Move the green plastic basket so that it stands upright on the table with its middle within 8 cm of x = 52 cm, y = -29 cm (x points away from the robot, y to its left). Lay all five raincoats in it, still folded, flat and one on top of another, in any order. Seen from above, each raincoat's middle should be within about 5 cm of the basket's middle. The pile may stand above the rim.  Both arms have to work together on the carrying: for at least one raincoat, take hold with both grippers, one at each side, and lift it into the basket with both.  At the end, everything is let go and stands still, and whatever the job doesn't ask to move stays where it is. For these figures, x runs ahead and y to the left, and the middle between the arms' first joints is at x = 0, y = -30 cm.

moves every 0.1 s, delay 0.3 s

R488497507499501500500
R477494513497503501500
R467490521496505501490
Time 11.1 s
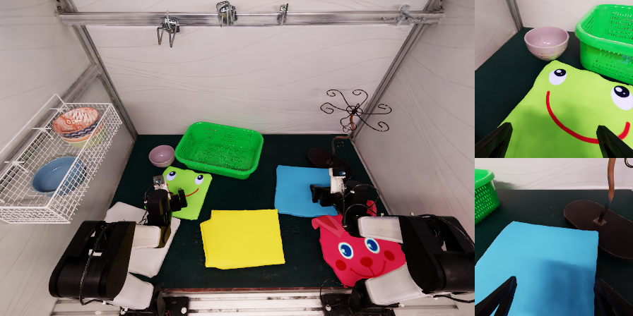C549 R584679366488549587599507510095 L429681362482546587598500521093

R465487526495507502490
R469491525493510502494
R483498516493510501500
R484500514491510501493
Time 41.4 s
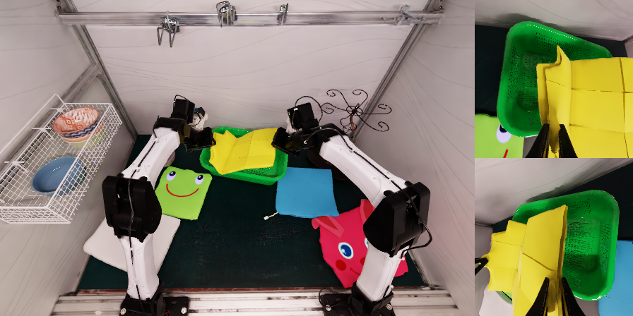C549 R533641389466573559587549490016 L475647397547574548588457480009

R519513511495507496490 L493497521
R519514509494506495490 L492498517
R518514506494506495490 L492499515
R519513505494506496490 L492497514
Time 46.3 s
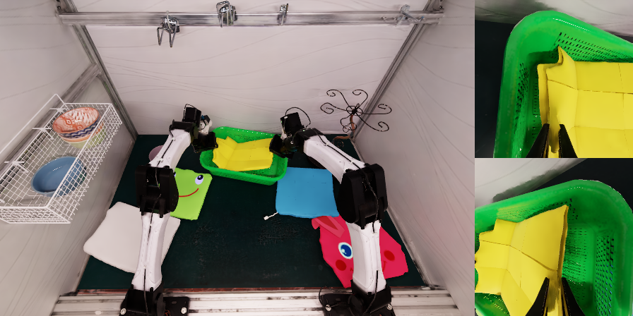C549 R536669404470581551587545481016 L475672414545578542589458481008

R502518499497503502490 L506516499
R503515499497503501490 L506513499
R503514499497503501490 L505510499
R503512499497502501490 L505509499
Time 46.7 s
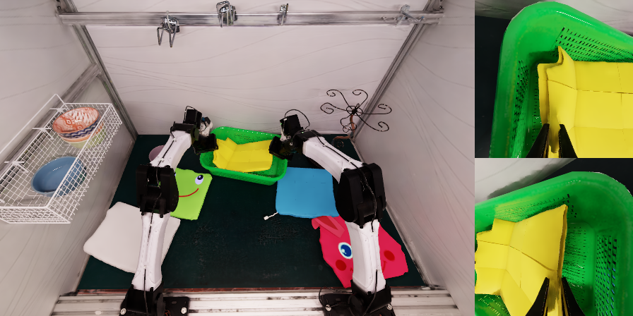C549 R536672404469581550587545481016 L475674414545579542589458481009

R503512499497502501490 L505510499
R503512499497503501490 L505510499
R503511499497502501490 L505509499
R503507499 L504506500
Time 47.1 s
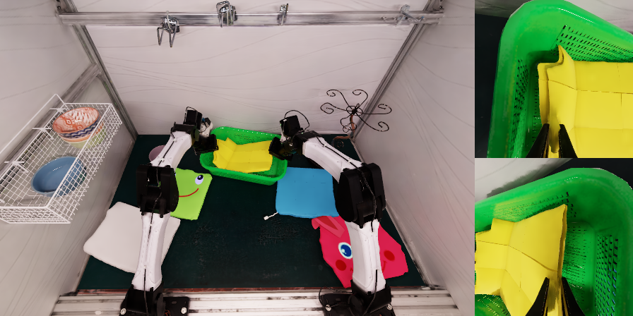C549 R536673404469581549587545480016 L475675414545579542589458481009

R502503500 L503504499
L501503499
L501502499
L501502499
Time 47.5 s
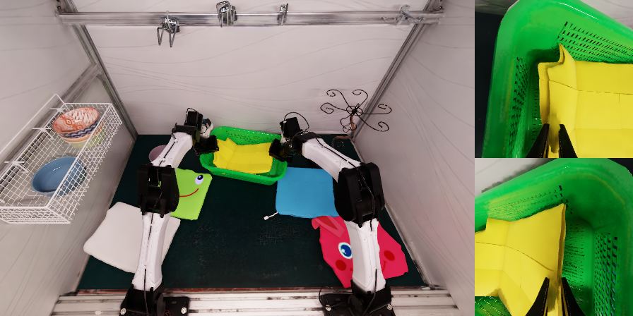C549 R537675404469582548586545477016 L475677414545579542589459482009

L501502499
L501502499
L501502499
L501501499
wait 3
R500500500500500500518 L501500499499501500524
R500500500500500500518 L501500499499501500524
R500500500501500500515 L501500499499501500519
R496501497
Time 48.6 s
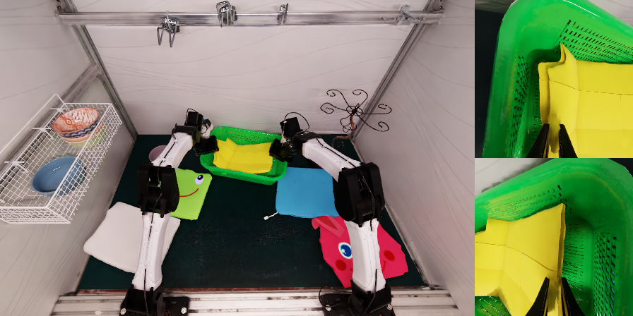C549 R537675404469582548586545477016 L475677414545579542589459483010

R492502494 L498500499
R493502494 L498501499
R494501494
R494500495
